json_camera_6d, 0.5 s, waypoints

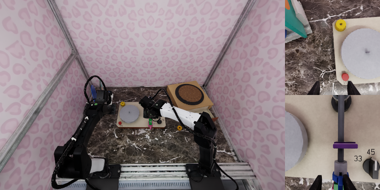R 48 146 868, -11 29 95, 99 8 9, 30. L -215 99 826, 6 14 99, 100 5 -6, 39. Camera 888, -1 -65 -76
{"right": {"position": [0.048, 0.146, 0.868], "rotation": [0.046, -0.955, 0.294, 0.993, 0.075, 0.088], "gripper": 0.030}, "left": {"position": [-0.215, 0.099, 0.826], "rotation": [0.057, -0.989, 0.134, 0.997, 0.049, -0.063], "gripper": 0.039}}

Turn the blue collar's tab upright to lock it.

{"right": {"position": [0.041, 0.151, 0.864], "rotation": [-0.035, -0.950, 0.309, 0.996, -0.058, -0.066], "gripper": 0.029}, "left": {"position": [-0.216, 0.098, 0.826], "rotation": [0.056, -0.989, 0.140, 0.997, 0.048, -0.059], "gripper": 0.039}}
